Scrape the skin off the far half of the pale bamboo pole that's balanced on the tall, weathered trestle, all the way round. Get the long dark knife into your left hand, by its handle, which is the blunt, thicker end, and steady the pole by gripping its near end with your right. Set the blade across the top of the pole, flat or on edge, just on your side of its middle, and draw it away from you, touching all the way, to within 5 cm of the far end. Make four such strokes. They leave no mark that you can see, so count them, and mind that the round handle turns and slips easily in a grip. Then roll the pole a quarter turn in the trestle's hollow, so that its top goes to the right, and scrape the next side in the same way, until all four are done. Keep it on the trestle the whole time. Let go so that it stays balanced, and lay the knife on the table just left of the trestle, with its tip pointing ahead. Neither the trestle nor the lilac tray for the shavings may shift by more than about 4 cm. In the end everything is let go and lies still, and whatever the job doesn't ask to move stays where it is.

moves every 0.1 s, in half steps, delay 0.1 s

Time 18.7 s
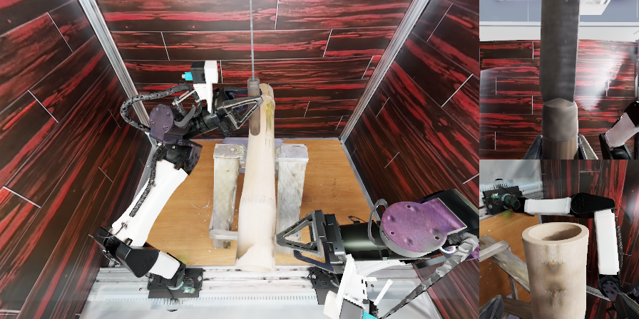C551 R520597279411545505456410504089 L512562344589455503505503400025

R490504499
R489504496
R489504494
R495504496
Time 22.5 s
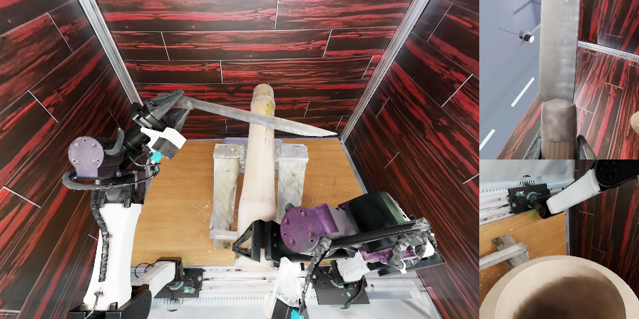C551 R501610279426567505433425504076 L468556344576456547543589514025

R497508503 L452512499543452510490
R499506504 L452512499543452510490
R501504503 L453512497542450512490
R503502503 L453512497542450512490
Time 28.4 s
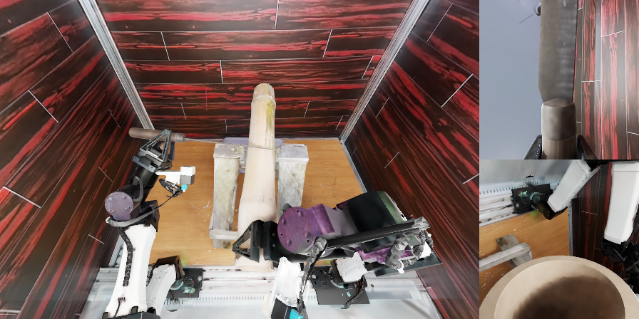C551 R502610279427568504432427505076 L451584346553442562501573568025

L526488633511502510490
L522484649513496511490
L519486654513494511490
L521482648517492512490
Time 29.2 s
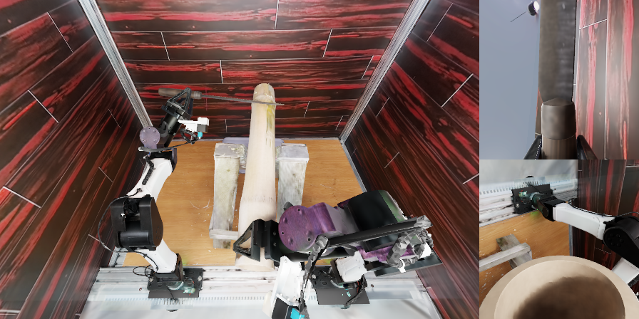C551 R502610279427568504432427505076 L457584399555442560503573568025

L521494646504498508490
L521500633
L519462597
L517422571
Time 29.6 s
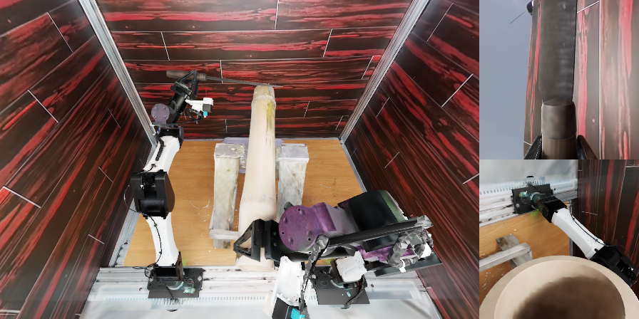C551 R502610279427568504432427505076 L458582422555441559501571571025

L515432537
L513460511
L512508515489502503490
L514526521487502502490
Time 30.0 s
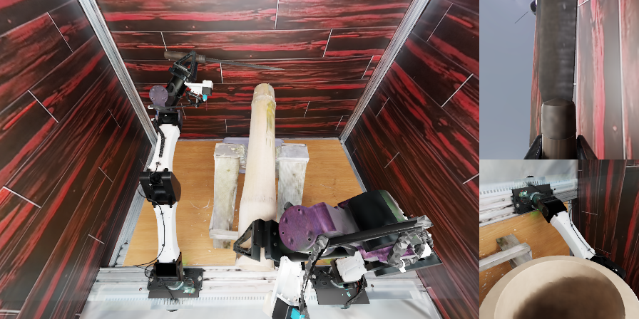C551 R502610279427568504432427505076 L459570427555439557500569572025

L513518513493502502490
L512512508
L511510504
L508508503
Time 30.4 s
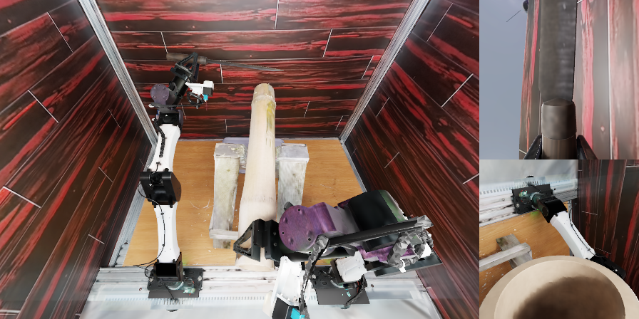C551 R502610279427568504432427505076 L460572429555442560500572569025

L505506504
L501504503
hold
L501498496
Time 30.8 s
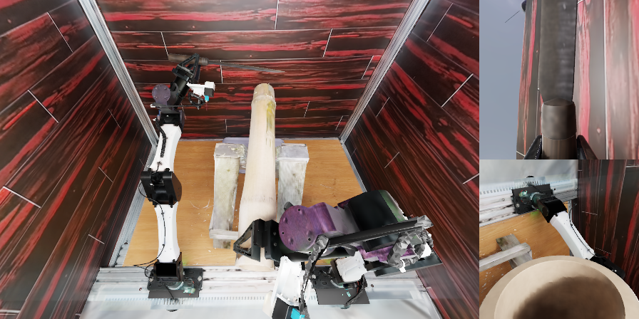C551 R502610279427568504432427505076 L460574430556443561500573568025

L501492492
L501490492
L501490492
L501490492
L501490492
L501490492
L501490492
L501492492
L500492494
L499496496
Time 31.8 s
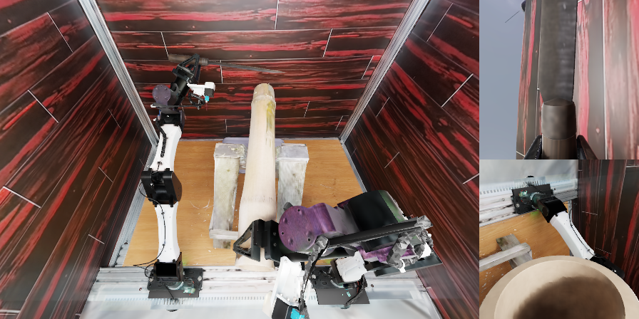C551 R502610279427568504432427505076 L460574430556443560500573569025

L501496496
hold
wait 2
L499484460
L495466420497502503490
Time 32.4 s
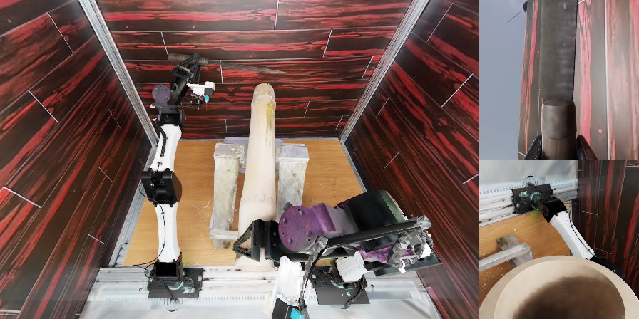C551 R502610279427568504432427505076 L460574430556443560500572569025

L490458353
L484428286512502502490
L482422248523502501490
L478428242527500501490
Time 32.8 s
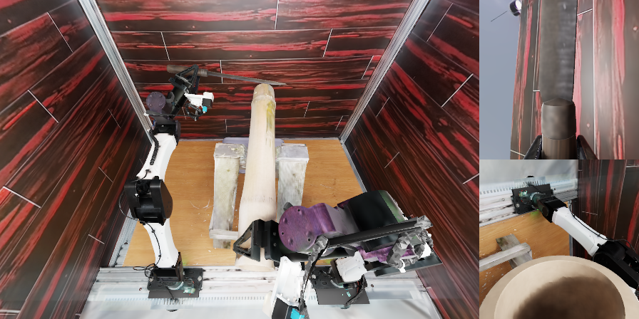C551 R502610279427568504432427505076 L460576413557450565500580561025

L475458262521500501490
L478490286509500499490
L478512305
L478522312
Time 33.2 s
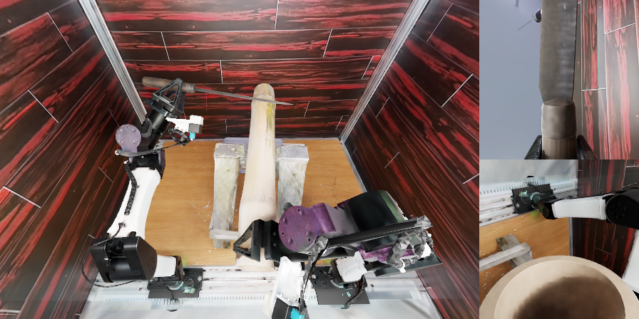C551 R502610279427568504432427505076 L457566371557442558499571571025

L482542338492502497490
L486564365490504499490
L490588440484504497490
L493604502480504496490
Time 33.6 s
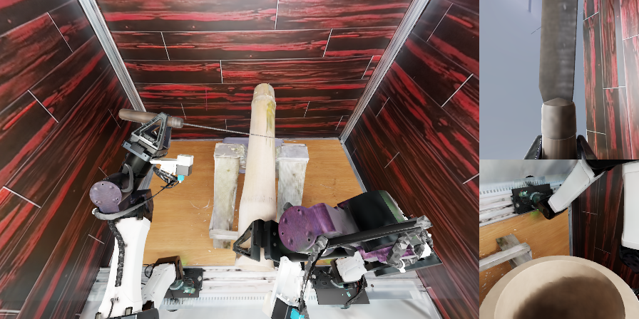C551 R502610279427568504432427505076 L455568338557439555497566575025

L496598551483504494490
L494596580483502494490
L500562609489500496490
L505530632495498496490
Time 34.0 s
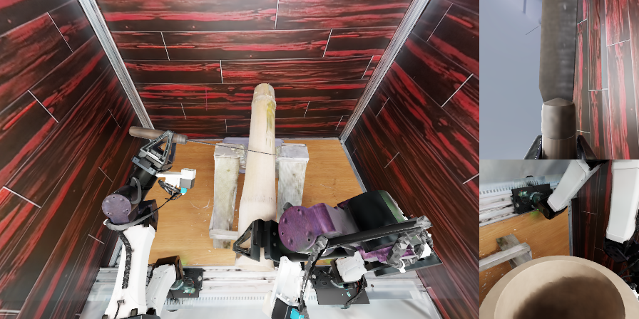C551 R502610279427568504432427505076 L455581343558442557500570571025

L507512658
L503508676500490500490
L502508680502488501490
L504506674503486503490
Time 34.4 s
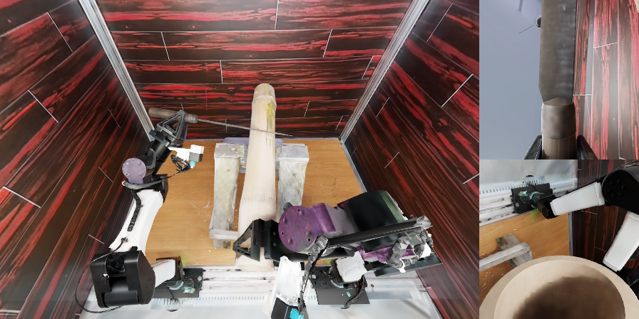C551 R502610280427568505432427505076 L457584369560443557505573568025

L505504670503486503490
L504506674501486503490
L504512678497488501490
L504516685494488500490
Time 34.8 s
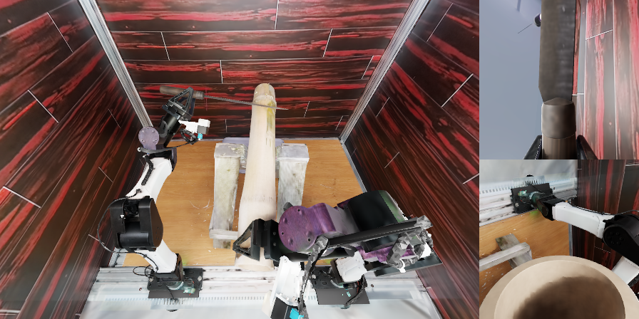C551 R502610280427568505432427505076 L459582395560442555503570571025

L502520671490490499490
L502524659486492498490
L501486625484492497490
L499446599482494496490
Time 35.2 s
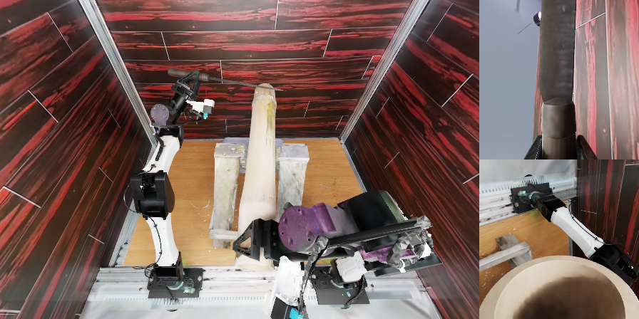C551 R502610280427568505432427505076 L461580419560441554500567574025

L492432525483494494490
L488436460481494494490
L481476397478496495490
L477476341487496496490
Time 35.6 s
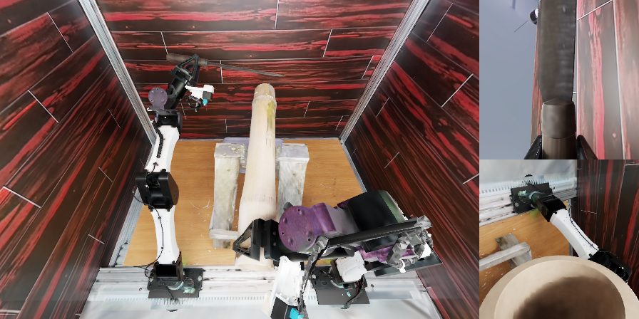C551 R502610280427568505432427505076 L461572422560443557499571571025

L474468293499496496490
L475452269514496496490
L471458269516496495490
L473478282512498496490
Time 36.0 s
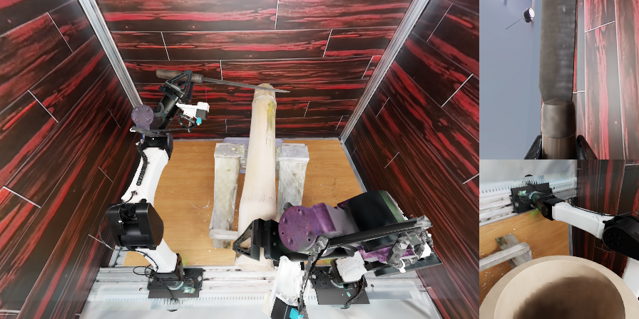C551 R502610280427568505432427505076 L459570391558446561499575566025

L474502298
L477518309
L481542336494502498490
L486564365490504499490
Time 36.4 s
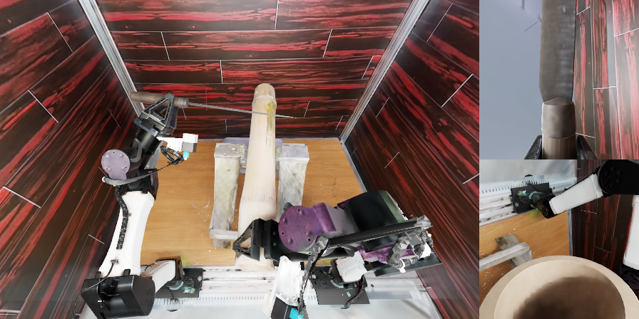C551 R502610280427568505432427505076 L455566353557441557498568573025

L492562436484504497490
L494550494480504496490
L494530525483504494490
L489532541479502493490
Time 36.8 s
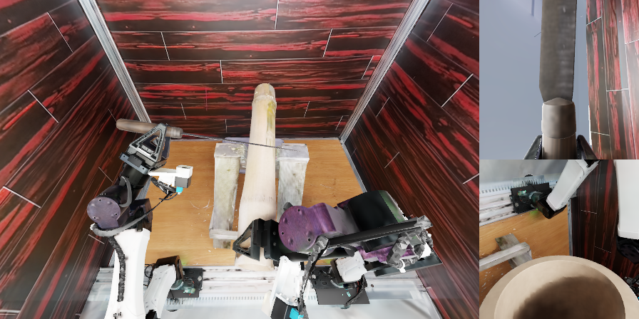C551 R502610280427568505432427505076 L455569334559439553498565576025

L488530536481500494490
L490528530483500494490
L492524525487500496490
L494516517491500497490
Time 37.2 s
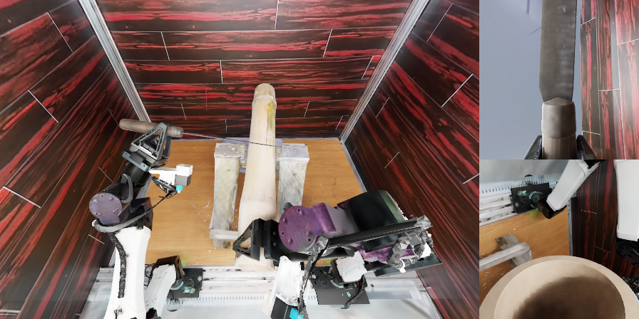C551 R502610280427568505432427505076 L454571337558441556499569572025

L497508509
L499502502
L499498497
L499496497
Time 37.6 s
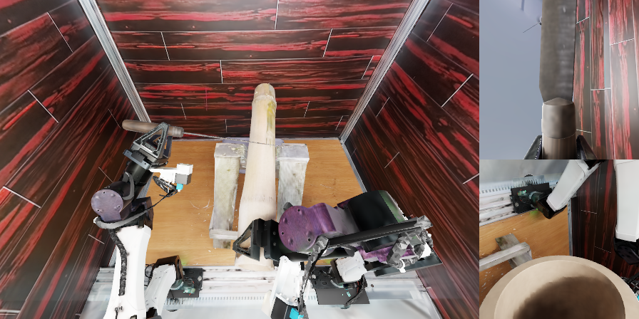C551 R502610280427568505432427505076 L454573340558443559500572570025

hold
L501496496
L501498498
L501496496
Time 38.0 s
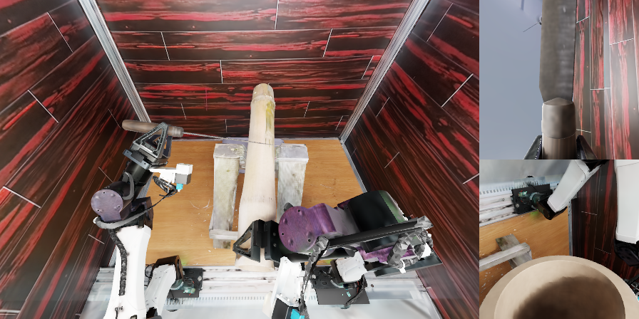C551 R502610279427568504432427505076 L454573340557443559500572570025

L501498498
L501498496
L501498498
hold
L497498478491496508490
L493500458482492517490
L495526471480492516490
L509536473489500513490
L517560512491506508490
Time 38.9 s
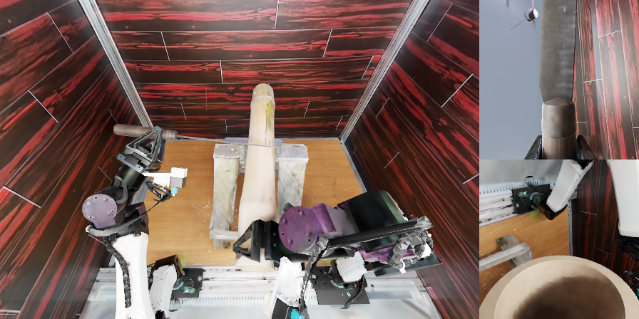C551 R502610279427568504432427504076 L451574336556449565492575566025

L510576552491506503490
L510558604491502501490
L509524632
L510508661502492507490
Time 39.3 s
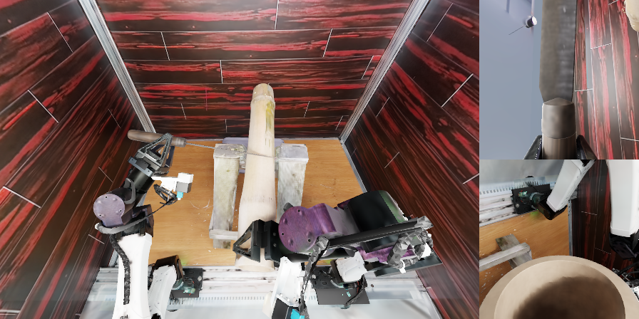C551 R502610279427568504432427504076 L454582342560451564498578562025

L505500675506488508490
L504496672510486509490
L507496669511486512490
L509496665511486512490
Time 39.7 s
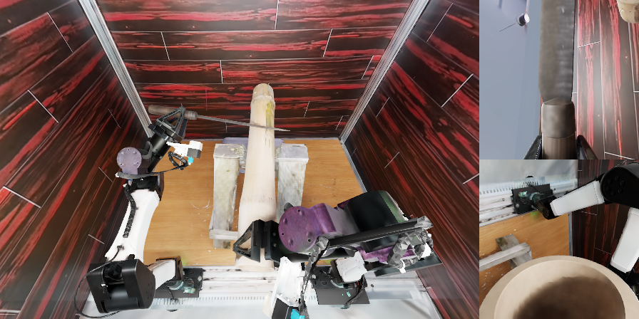C551 R502610279427568504432427505076 L457584372561453564501581558025

L510496668511486512490
L509500671509486511490
L510502674505488510490
L509506659503488509490
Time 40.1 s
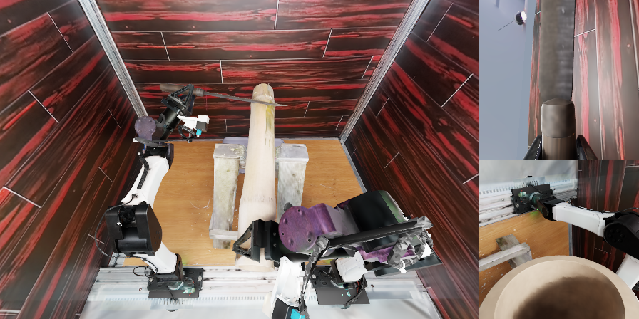C551 R502610279427568504432427505076 L459582399560452564499579561025

L507508644499490508490
L507472608497490508490
L505432582497492508490
R499500502500500506490 L502412532496494505490
